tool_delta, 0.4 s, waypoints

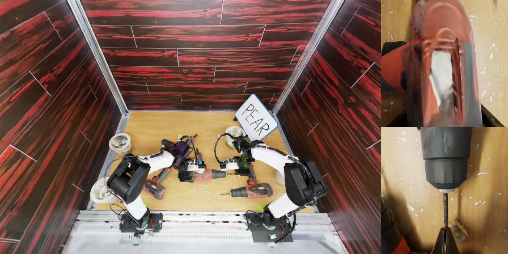R 246 851 361, -15 99 -8, 0 8 100, 3. L 1 862 358, 50 86 -6, -3 -6 -100, 69. Camera 897, -1 78 63, 100 1 0

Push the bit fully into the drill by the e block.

R503501501500500501497 L500500500500500500459
